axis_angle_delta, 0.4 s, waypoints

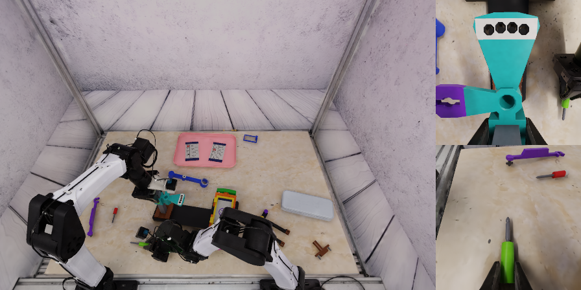R 149 193 19, 14 83 -53, 99 -17 0, 13. L 282 156 143, -4 -29 -96, -99 17 -1, 32. Camera -133 -67 892, 66 0 -75, 0 -100 0

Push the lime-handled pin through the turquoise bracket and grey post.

right position: -1.4 -0.7 6.3; rotation: 0.01 0.44 -0.90 16.0; gripper: 0.0
left position: 0.0 0.0 0.0; gripper: 2.8
